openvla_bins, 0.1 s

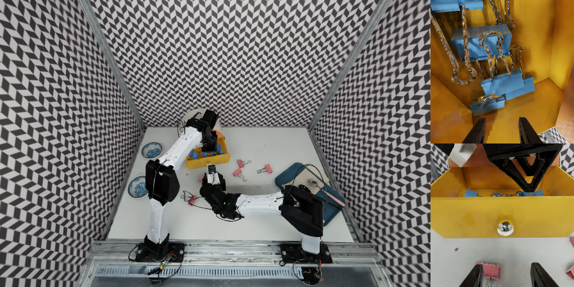R -20 146 830, -19 -53 83, 98 -18 11, 46. L -9 20 887, 25 36 90, 4 -93 36, 31. Camera 880, -1 -63 -78

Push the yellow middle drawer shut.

128 128 128 128 128 128 126 126 121 120 128 128 128 85
